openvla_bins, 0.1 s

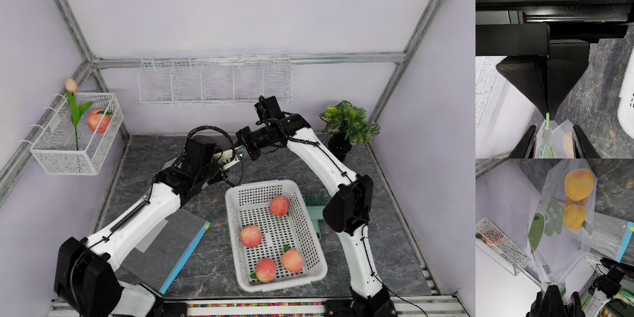R -30 -20 815, -85 34 40, 42 90 12, 2. L -50 -2 796, 31 -27 91, 39 91 13, 33. Camera 875, -1 -64 -77

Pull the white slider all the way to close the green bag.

128 128 128 128 128 128 0 128 128 128 128 128 128 97
